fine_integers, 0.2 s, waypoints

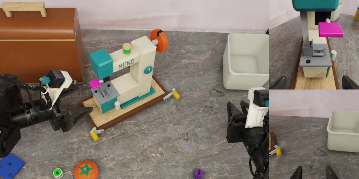R 325 -291 128, 97 8 -22, 9 -100 1, 33. L 353 113 113, 51 -82 -26, -85 -52 0, 75. Camera -29 0 681, 59 -4 -81, -2 -100 4
32520,-29054,12820,-24092,-1154,-19366,3322,35349,11317,11345,18456,-10349,14130,7486

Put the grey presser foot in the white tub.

32948,-26053,13655,-23281,-1269,-19813,3396,35349,11327,11332,18469,-10342,14112,7620
